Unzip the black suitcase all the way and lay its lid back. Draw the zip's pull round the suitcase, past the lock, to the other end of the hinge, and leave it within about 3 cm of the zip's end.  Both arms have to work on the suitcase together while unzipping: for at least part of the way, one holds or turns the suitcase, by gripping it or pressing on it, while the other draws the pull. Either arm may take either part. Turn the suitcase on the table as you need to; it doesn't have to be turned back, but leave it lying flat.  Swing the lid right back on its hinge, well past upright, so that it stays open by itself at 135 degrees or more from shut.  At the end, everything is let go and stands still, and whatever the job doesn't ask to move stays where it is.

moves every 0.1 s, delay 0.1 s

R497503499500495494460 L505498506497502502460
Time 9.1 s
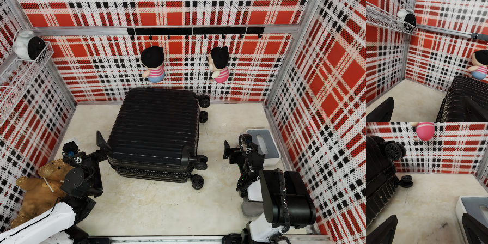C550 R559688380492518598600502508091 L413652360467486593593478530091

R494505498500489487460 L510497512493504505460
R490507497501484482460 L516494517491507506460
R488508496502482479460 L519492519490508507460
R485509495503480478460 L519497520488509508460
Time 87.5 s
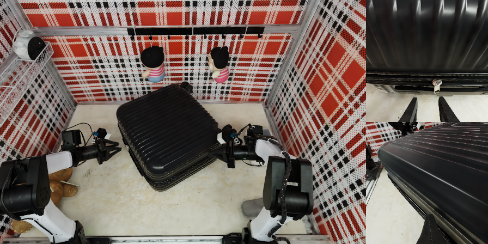C550 R526681360406530516520511597000 L431695375579539547553495415027

L504500499504499501500
L503501500503499501500
L502502501
L500501503
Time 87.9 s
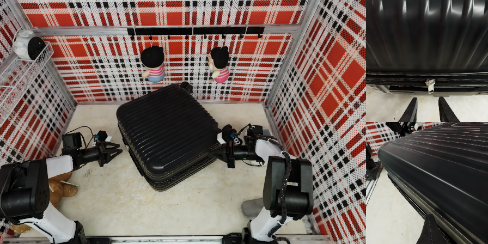C550 R526681360406530516520511597000 L433695373579538548553497415027

L500501505
L500502504
L500502504
L500502504
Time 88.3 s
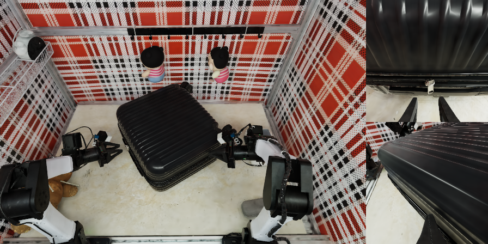C550 R526681360406530516520511597000 L433694373579538549553497415027

L500502503
L499503502
L499503502
L500503501
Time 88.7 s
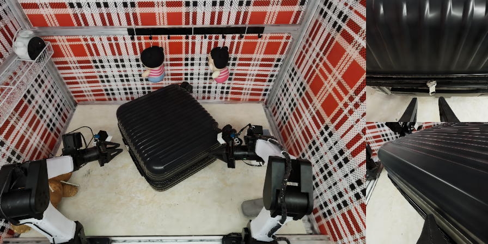C550 R526681360406530516520511597000 L433694374578538549554499416027

L500503501
L500503500
L500503500
L500502500
hold
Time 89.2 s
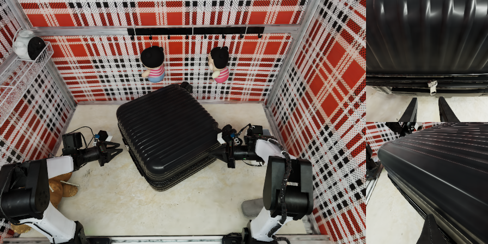C550 R526681360406530516520511597000 L432695374578538549554499416027

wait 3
L504502501
L509503503
L508503503
L508503503
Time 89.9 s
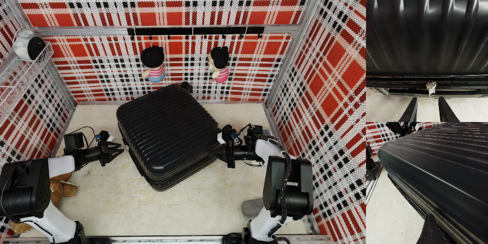C550 R526681360406530516520511597000 L434696374579539548553498415027

L506503503
L507504503
L507504502501500500500
L507504503
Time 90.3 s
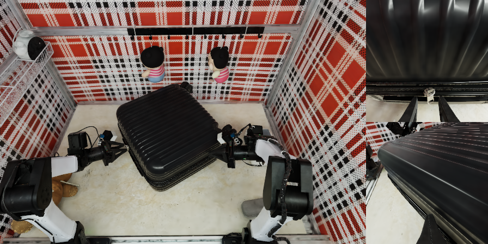C550 R526681360406530516520511597000 L437697375579538548553498415027

L507504503
L505503502
L502502501
hold
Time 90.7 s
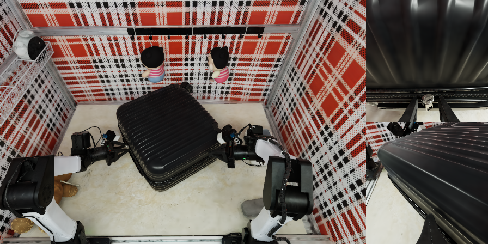C550 R526681360406530516520511597000 L439697376579538548552499415027

hold
L500502499
L500502499
hold
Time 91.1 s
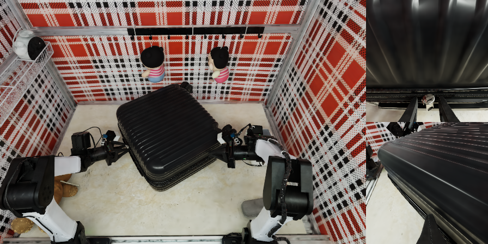C550 R526681360406530516520511597000 L439698376579538549553499415027

hold
L500500500500500501495
L500500499499500500495
L500500499499500500495
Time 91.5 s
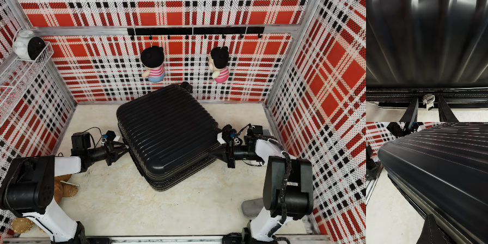C550 R526681360406530516520511597000 L439698376578538549553499415023

L500500499499500500495
L500500499499501500495
L500500499499501500495
L500500500500500500495
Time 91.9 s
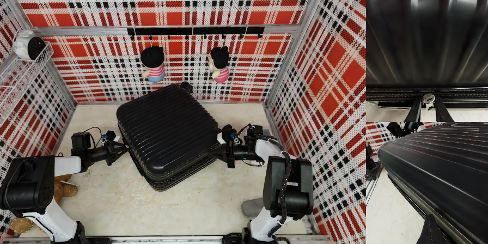C550 R526681360406530516520511597000 L439698376578539549553498415017

L500498501501500500495
L500498501501500500495
L500498501501500500495
L500498502501500500495
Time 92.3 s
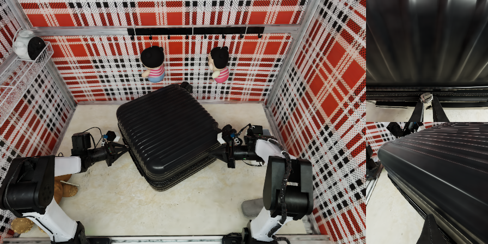C550 R526681360406530516520511597000 L439698375579539548553498415009

L499498502501500501495
L499498502501500501495
L500498502501500500495
L499498502501500500509
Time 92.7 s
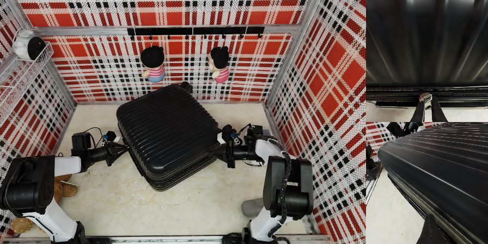C550 R526681360406530516520511597000 L439698375579539548553499415008

L499498502
L499498502
L500498502
L500498502
L499498502
L499498501
L500498501
L494498511502500501500
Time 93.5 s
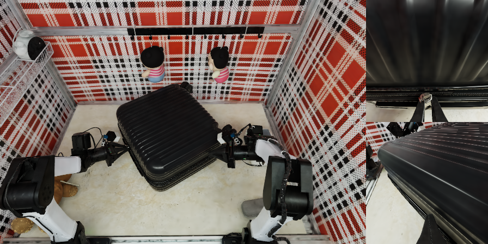C550 R526681360406530516520511597000 L439698375579539548553499415008

L488498522504501502500
L483498530507503504500
L483498531511506506500
L485498526513508508500
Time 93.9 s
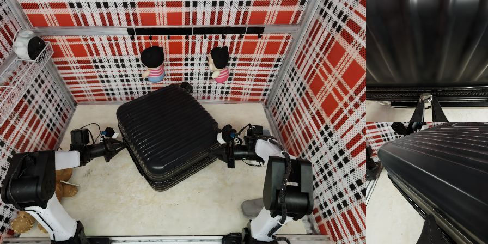C550 R526681360406530516520511597000 L435698383578540548552501414009

L488499522516510510500
L490499520516511511500
L490499519516512511500
L489499520514512508509
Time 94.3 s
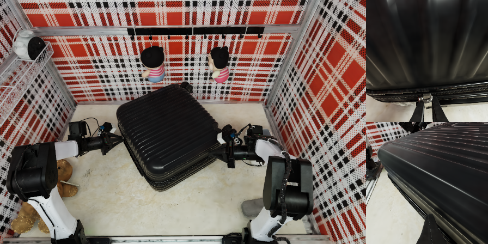C550 R526681360406530516520511597000 L430698390579542545546509411010

L488499520511511506500
L489499520507510502500
L490499518503509499500
L492499514499508495500
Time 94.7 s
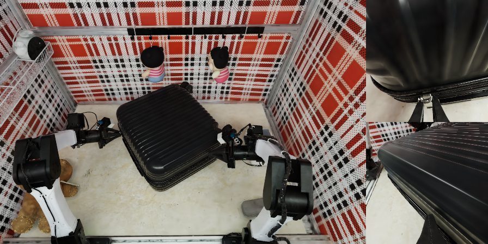C550 R526681360406530516520511597000 L426698398580544541539514409011

L494499510496507493500
L497499507494507491500
L498500505492507490500
L499500503492507489500
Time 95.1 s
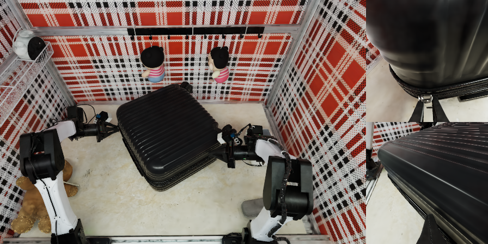C550 R526681360406530516520511597000 L423698404583543536535510407010

L499500501491506488500
L500500500491506488500
L499500501491505488500
L499500502492505489500
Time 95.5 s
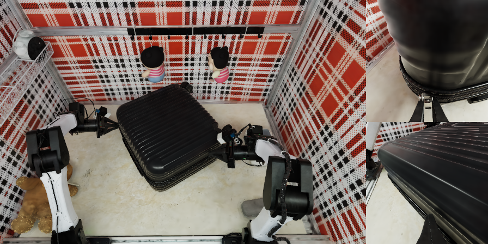C550 R526681360406530516520511597000 L423698409587540529530503405009

L499500501493504490500
L499500498494503491500
L499500498495502492500
L498500499496502493500
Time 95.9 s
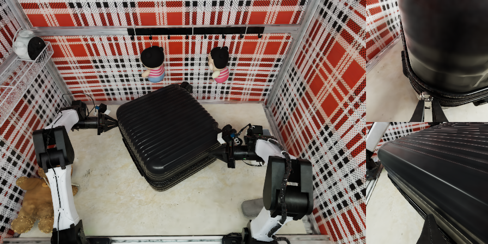C550 R526681360406530516520511597000 L423698411590537524526498404009

L498500501496502493500
L499500502497502493500
L499500502497501492500
L499500501497501492500
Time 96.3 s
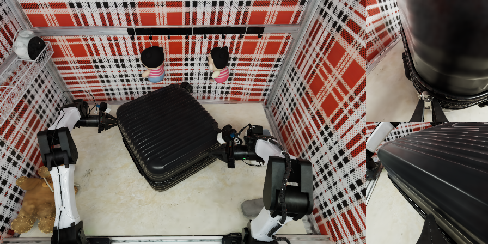C550 R526681360406530516520511597000 L424698413591536521523498403009

L498500499497500493500
L498500499497500493500
L498500498498499494500
L498500498498499493500
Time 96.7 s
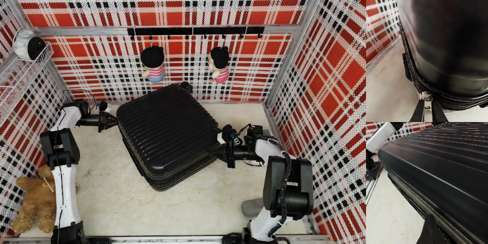C550 R526681360406530516520511597000 L424698414592535520522497403009

L498500498498499494500
L498500498498499494500
L498500498498499494500
L498500498498499494500
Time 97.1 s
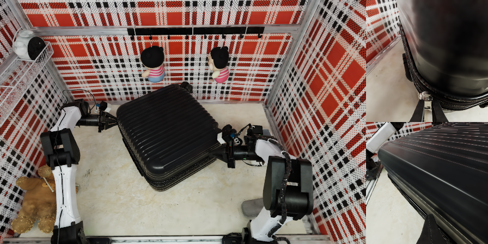C550 R526681360406530516520511597000 L424698414592534520522497403009

L498500498498499496500
L498500498498499497500
L498501498
L498500499
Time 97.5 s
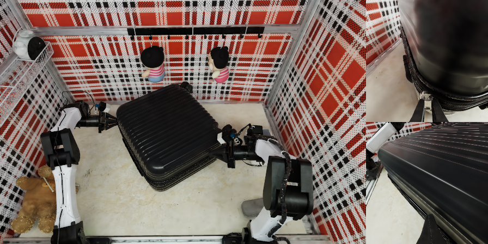C550 R526681360406530516520511597000 L424698414593530520522496403009

L498501499
L498501499
L498501499
L498501499
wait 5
